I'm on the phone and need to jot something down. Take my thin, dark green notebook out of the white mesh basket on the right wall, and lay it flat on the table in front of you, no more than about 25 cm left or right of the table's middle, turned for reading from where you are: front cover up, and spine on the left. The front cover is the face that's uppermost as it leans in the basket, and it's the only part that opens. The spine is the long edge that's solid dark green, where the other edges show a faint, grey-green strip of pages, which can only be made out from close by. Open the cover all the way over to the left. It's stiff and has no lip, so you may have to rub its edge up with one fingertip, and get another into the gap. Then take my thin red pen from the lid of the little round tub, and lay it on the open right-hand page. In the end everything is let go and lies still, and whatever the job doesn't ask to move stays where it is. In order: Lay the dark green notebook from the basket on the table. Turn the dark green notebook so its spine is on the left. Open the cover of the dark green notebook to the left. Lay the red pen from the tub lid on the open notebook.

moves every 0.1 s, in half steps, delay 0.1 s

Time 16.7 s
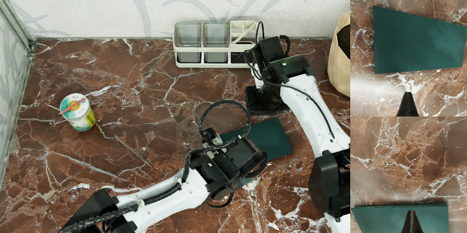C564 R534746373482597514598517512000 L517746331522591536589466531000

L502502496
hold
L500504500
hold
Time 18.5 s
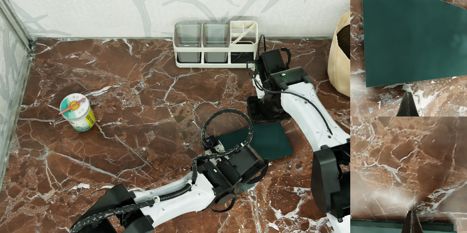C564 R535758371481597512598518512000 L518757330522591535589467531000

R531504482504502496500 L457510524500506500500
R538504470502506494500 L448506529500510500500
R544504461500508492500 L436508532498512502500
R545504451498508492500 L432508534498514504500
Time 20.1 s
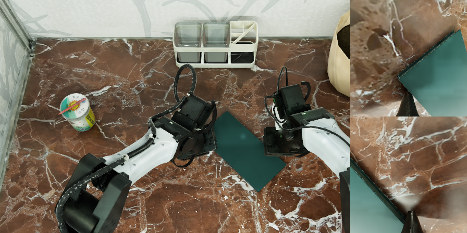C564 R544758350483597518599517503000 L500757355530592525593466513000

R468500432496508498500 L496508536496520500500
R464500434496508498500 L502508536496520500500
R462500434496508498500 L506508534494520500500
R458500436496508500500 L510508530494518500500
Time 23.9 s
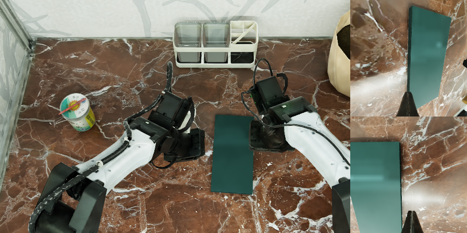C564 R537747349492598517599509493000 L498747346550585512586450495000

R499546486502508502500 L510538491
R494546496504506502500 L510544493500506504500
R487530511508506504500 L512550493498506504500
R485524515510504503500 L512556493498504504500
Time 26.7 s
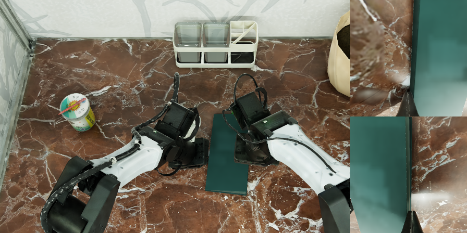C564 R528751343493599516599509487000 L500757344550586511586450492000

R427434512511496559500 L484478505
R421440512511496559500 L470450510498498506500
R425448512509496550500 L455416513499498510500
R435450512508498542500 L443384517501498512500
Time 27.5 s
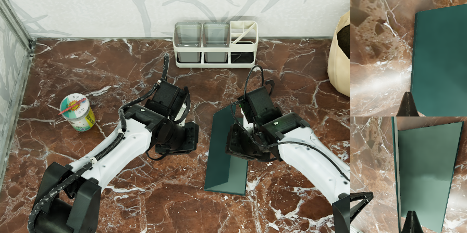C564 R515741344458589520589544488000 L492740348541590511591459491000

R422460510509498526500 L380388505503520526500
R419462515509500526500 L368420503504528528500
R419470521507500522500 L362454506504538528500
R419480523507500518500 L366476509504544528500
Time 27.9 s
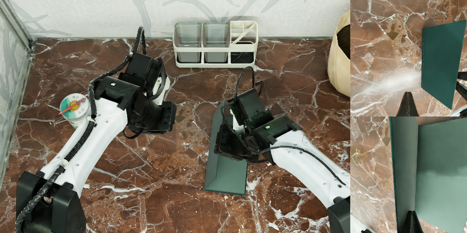C564 R507738344452585521585551489000 L476724353532594512594470482000

R423498522505500512500 L375490515505550526500
R427512516502500508500 L379498517505552526500
R439510513500502502500 L379496521505554526500
R451502515 L379490525509554524500
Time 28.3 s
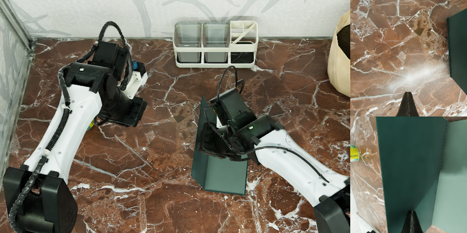C564 R497739345449583521584554491000 L457725358522597509590483461000

R481480515502504498500 L379488527509554524500
R508464508502504494500 L379488525509552524500
R526456503499502490500 L381488525509552524500
R534450498499502488500 L381490525509552524500
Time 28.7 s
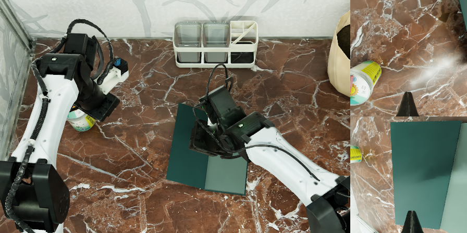C564 R494737346451584522585552490000 L439726364513599510579496439000

R532442498501500490500 L395488522507548522500
R530438500504500494500 L407488519507542520500
R524440501 L433486512505534514500
R518446501504498500500 L448486505503526510500
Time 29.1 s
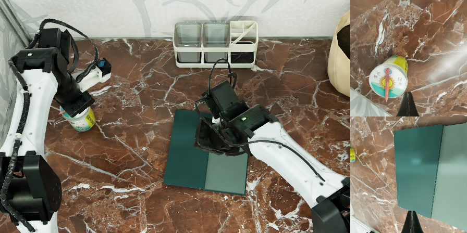C564 R498734346456588519588546488000 L423727369504599512564507424000

R510452503 L464482502502516506500
R506458504506498502500 L472482500502510504500
R502464504506500502500 L480482495
R500466504506500504500 L486482495
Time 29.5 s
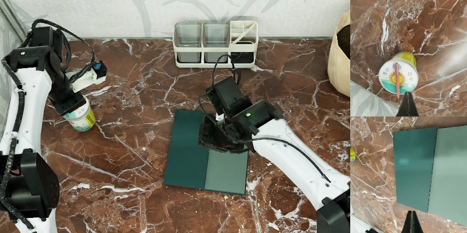C564 R501731345458589518589544488000 L419727371501599513556510417000

R498464506508500504500 L488484495
R496464508508500506500 L488484495
R496464508508500506500 L488484495
R494466506508498506500 L490484495
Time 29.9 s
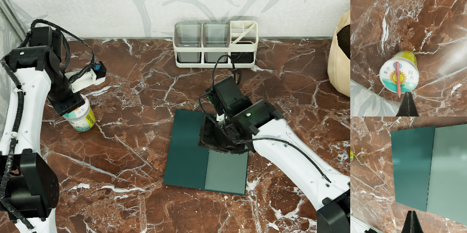C564 R501731345459589518589544488000 L418727371501599513554510417000

R496474506506500504500 L496486496
R498488504 L502490496
L506490498
R500506500 L506492500
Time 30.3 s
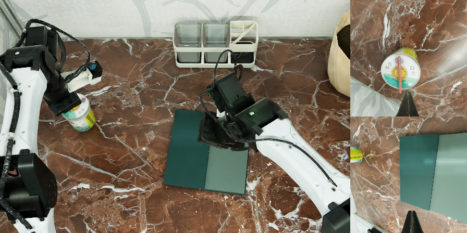C564 R500726346457587522588546490000 L417726370500599512556510417000

R500508500 L504492500
R500506500 L504492500
R500506500 L504492500
R500506498 L502492500
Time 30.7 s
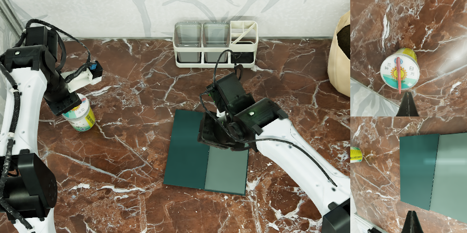C564 R500726346457587522588546490000 L417726370501599512556509417000

R500506500 L502492500
R500506500 L502492500
R500506500 L502492500
R500506500 L500494500
R500506500 L500494500
R500506500
R500506500
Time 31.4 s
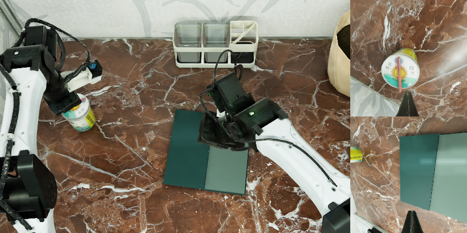C564 R500726346457587522588546490000 L417725370501599513556510417000

R500506500
R500504500
R500506500
R500504500
R522504493500502498500 L492510508498500498538
R543502486502502498500 L483518519496502496538
R587500473506506494500 L477526525494502494525
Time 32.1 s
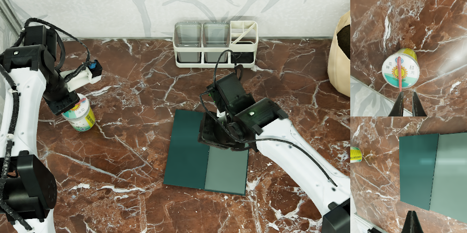C564 R501727345457588521588545489000 L417724370502599514556510418025

R616480465514508493500 L473548526488502493500
R630458469522508495500 L480568509482504493500
R629448473528506496500 L490574497480504493500
R627460473528504494500 L498564492482504493500
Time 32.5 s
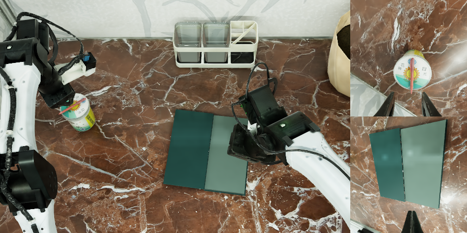C564 R521729339464590523590540483000 L414725375504599514556509418038

R626474469524504491500 L498556496486504495500
R626480467522504491500 L496558498486504495500
R626480467519502489500 L494560498488504497500
R628480465519502489500 L494560498488502497500
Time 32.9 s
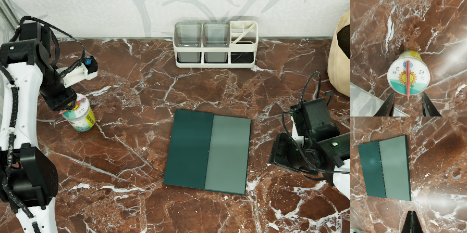C564 R543725333469589532590538480000 L415729374506599510556505417038

R626482461519500489500 L494558498490502497500
R604488460515498489500 L494554498490502497500
R580492463512496491500 L492550500490502497500
R537496476508490496500 L492544502492502498500
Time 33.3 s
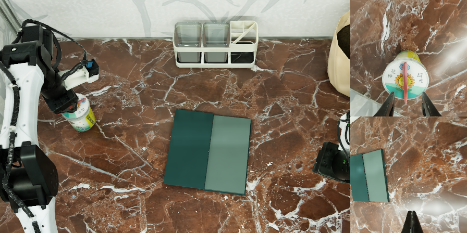C564 R565723329478588542591535476000 L415731373507599508556503417038

R509500481504488498500 L492544502492502498500
R493502484502488500500 L492540502494502498500
R491500486502492502500 L492538502494502498500
R489500487502494502500 L494536500494502498500
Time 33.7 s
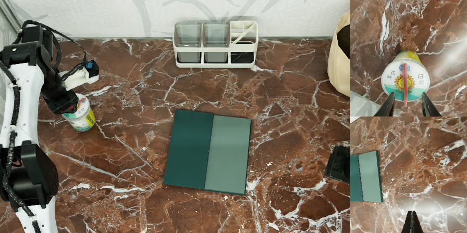C564 R569722328479588543592533478000 L415733373508599507556502417038

R489500487500494504500 L496526500
R491498490 L500512498
R496496496 L500506498
R498498498 L500506498
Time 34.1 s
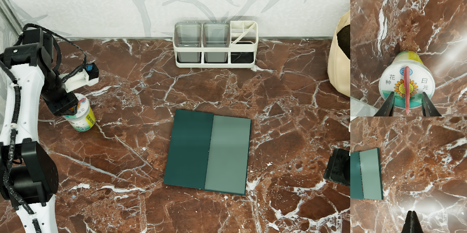C564 R568722326477587543592534480000 L414736374508600505555500417038

L500506498
L500506498
L500506498
L500506498
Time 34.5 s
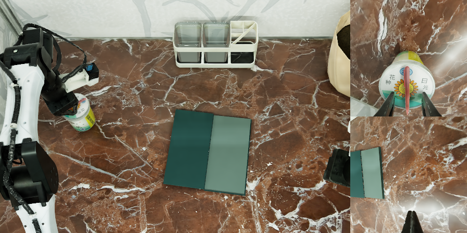C564 R567722326476587543592534481000 L414736374508600505555500416038

L500506498
L500506498
L500506498
L500506498
L502506498498500500462
L500506498498500500462
L500506498498500500483
L500506498
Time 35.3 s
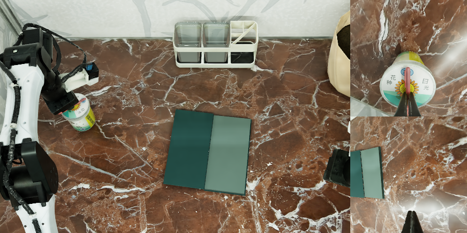C564 R567722326476587543592534481000 L414736374508599506555500416004

L500508498
L500508498
L500508498
L500508498
L502496496500500502498
L502484496502500504498
L512458491506498506498
L519434489510498507498
L559434481510492507498
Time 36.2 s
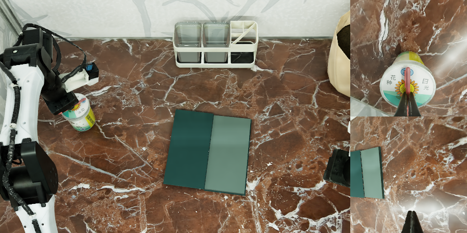C564 R567722326476587543592534481000 L414736374508599506555501416004

L599432470510486505498
L632434467512482503498
L643436472518478501498
L635436480522472499498
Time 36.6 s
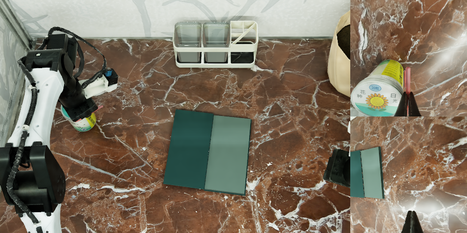C564 R567722326476587543592534481000 L429736367507600502557498418004

L623434485524468499498
L624432489526466497498
L625436487524466497498
L629442483524468495498
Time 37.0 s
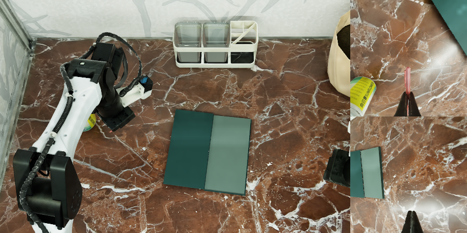C564 R567722326476587543592534481000 L450736361506600502565498424004

L629446483522468495498
L627454481522468495498
L625458483522468495498
L623472483520468495498
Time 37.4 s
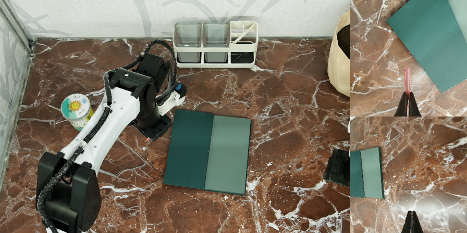C564 R567722326476587543592534481000 L472737355506600505572499430004

L623486483516470495498
L623500485514470495498
L627508487514470495498
L630504489514470493498
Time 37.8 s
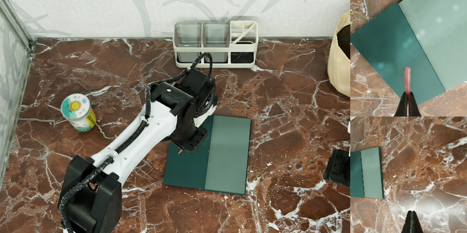C564 R567722326476587543592534481000 L491742348505600506578499437004

L632498489516472493498
L608500496514476493498
L580508500508478498498
L540510506504482500498
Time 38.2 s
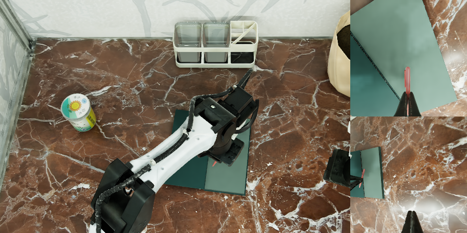C564 R567722326476587543592534481000 L511750344506600507582499443004

L519510513502486502498
L505498510504490502498
L507490512508494500498
L505494510506496500498
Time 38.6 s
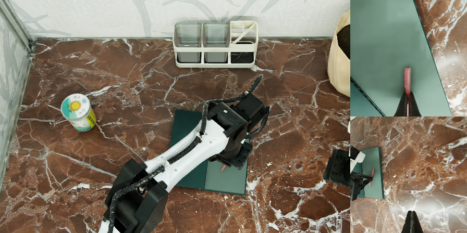C564 R567722326476587543592534481000 L514755343504600505585499447004

L502496508506496500498
L500496508506496502498
L500496508506496502498
L500496508506496502498
L500496508506496502498
L500496508506496502498
L500496506506496502498
L500496506
L500496504
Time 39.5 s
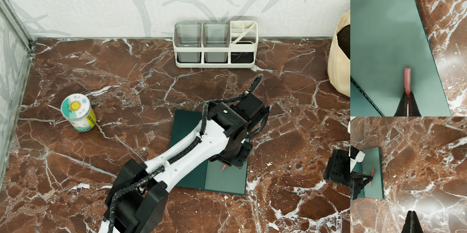C564 R567722326476587543592534481000 L514755344504600506586499448004

L498496504
L498496502
L498496502
L498496500
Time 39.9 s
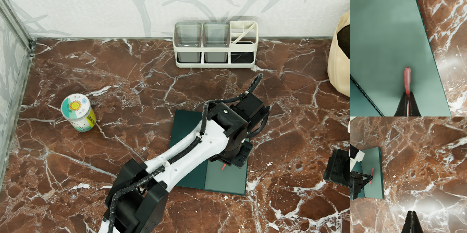C564 R567722326476587543592534481000 L514755344504600507586500449004

L498496502
L498496502502500500528
L498494500500500500528
L500482498500500500520
L510470493
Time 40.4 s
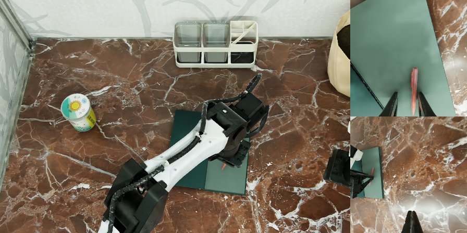C564 R567722326476587543592534481000 L513755346501600509587503450030

L507442490496502494500
L509414489498502494500
L495390476500502492500
L480380461498502492500
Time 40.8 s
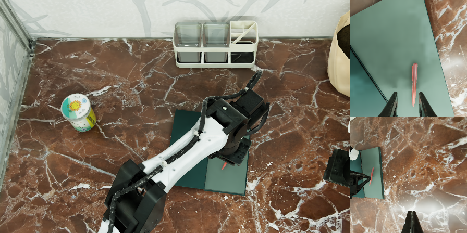C564 R567722326476587543592534481000 L513751346501600509587504450030

L459372442498502494500
L455350438501502490500
L463356446503502486500
L472376458505502486500
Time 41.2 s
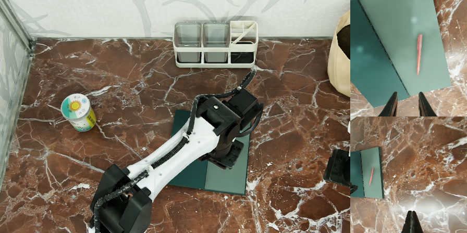C564 R567722326476587543592534481000 L506739339498600506587505450030

L486416471503502488500
L495448478500502492500
L501460486500502492500
L503460490499502490500
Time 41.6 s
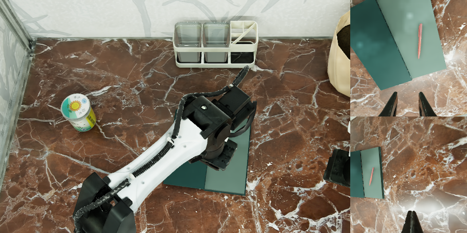C564 R567722326476587543592534481000 L502731335500600508587504450030

L505460490501502490500
L505460490501502490500
L506460492501502490500
L504464494502502492500
